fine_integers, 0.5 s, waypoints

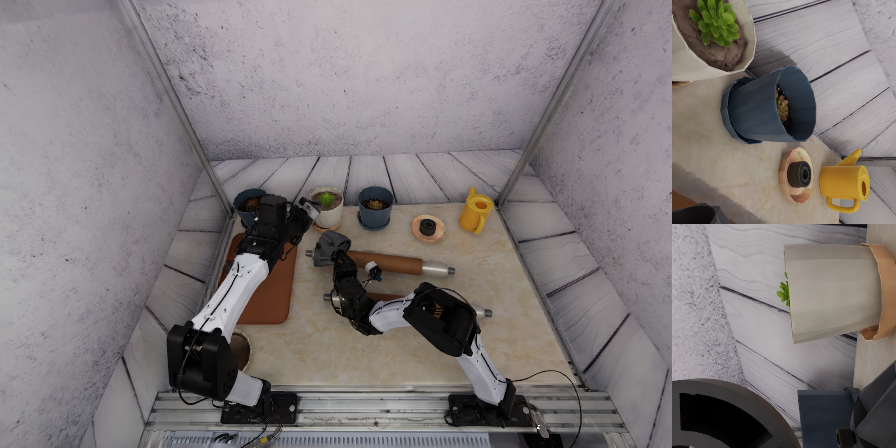R 401 81 143, 99 17 -2, -4 11 -99, 27. L 445 166 293, 80 -40 -44, 18 -54 82, 87. Camera -123 50 924, 65 5 -76, 1 -100 -5
40124,8057,14312,-12265,11581,-9909,2744,44482,16619,29272,20404,7293,9296,8720

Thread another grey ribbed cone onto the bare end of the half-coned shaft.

39184,-53,16573,-16143,10991,-10458,0,42910,17314,27098,21499,7210,8378,8719
